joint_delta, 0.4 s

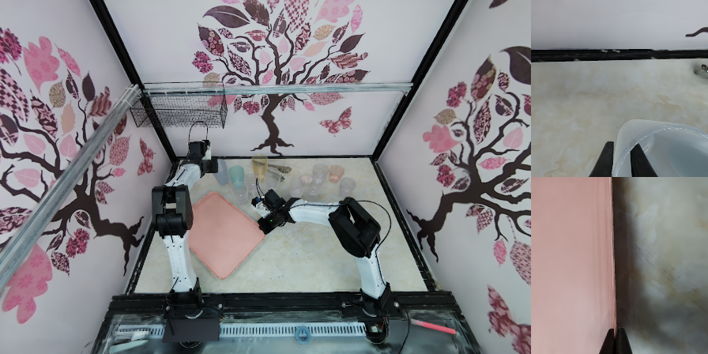R joints 47 119 78 -22 -14 8, 299 72 34, 12 48 -87, 68 -67 -28, 3. L joints 1 123 97 -19 7 1, 582 310 130, 71 -8 -70, -6 -100 6, 14. Camera -138 47 896, 64 0 -77, -1 -100 -1

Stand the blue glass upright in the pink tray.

R370458496357330160497 L499498513467495504486
